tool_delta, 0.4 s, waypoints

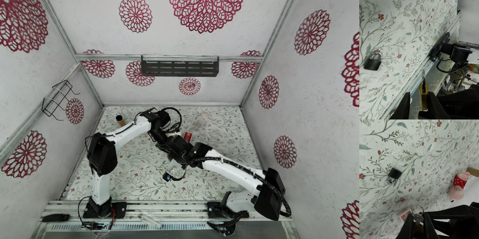R -27 700 335, -40 85 35, -75 -52 41, 13. L -27 705 367, 58 69 -44, 59 -72 -36, 24. Camera 878, 1 76 65, 100 -1 0

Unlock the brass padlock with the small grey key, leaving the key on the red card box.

R501508496498502499487 L498507491506503503491
